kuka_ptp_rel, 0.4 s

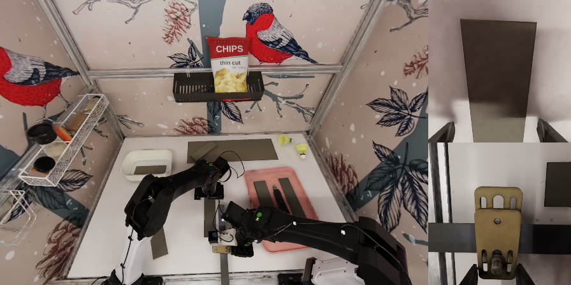R joints 60 82 48 -43 -12 -29, 112 -49 58, -8 30 -95, 100 0 -8, 33. L joints -40 124 93 -56 -3 -41, 328 38 19, 9 2 -100, 1 -100 -2, 73. Camera -62 18 811, 68 -1 -73, -2 -100 -1

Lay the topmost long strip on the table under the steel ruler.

R: PTP_REL {A1 0.00, A2 11.49, A3 6.87, A4 4.10, A5 0.08, A6 -0.86}
R: GRIP(18.1)
L: PTP_REL {A1 -0.17, A2 -1.10, A3 7.13, A4 -8.39, A5 -0.32, A6 0.40}
L: GRIP(83.8)
